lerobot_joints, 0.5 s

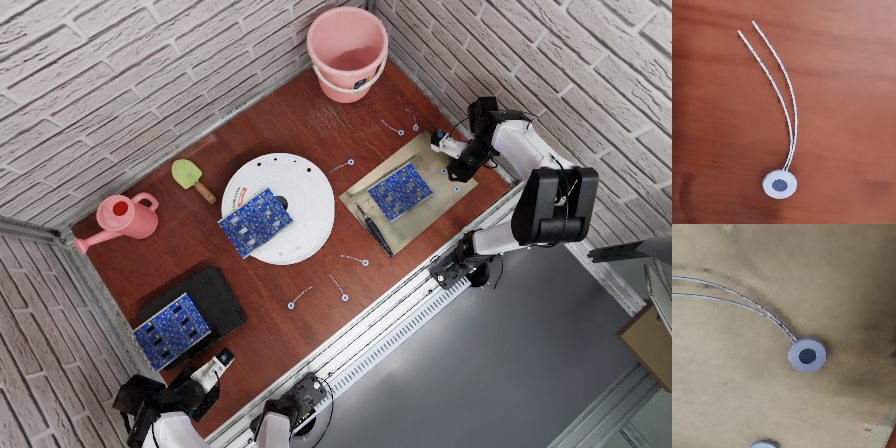R joints -37 88 54 -58 -3 -48, 196 -445 59, -1 6 -100, 18 -98 -6, 36. L joints 33 79 46 -56 0 112, 179 418 57, 1 0 -100, -98 -18 -1, 36. Camera 145 41 918, 17 -14 -98, -63 -78 0
{"right_j1.pos": -36.9, "right_j2.pos": 87.7, "right_j3.pos": 53.7, "right_j4.pos": -57.6, "right_j5.pos": -3.2, "right_j6.pos": -48.1, "right_grip.pos": 40, "left_j1.pos": 32.9, "left_j2.pos": 78.9, "left_j3.pos": 45.6, "left_j4.pos": -55.8, "left_j5.pos": 0.0, "left_j6.pos": 112.0, "left_grip.pos": 40}

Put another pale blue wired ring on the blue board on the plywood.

{"right_j1.pos": -38.1, "right_j2.pos": 83.8, "right_j3.pos": 51.9, "right_j4.pos": -58.3, "right_j5.pos": -2.4, "right_j6.pos": -20.9, "right_grip.pos": 40, "left_j1.pos": 32.7, "left_j2.pos": 80.3, "left_j3.pos": 44.0, "left_j4.pos": -53.0, "left_j5.pos": 0.0, "left_j6.pos": 110.4, "left_grip.pos": 40}
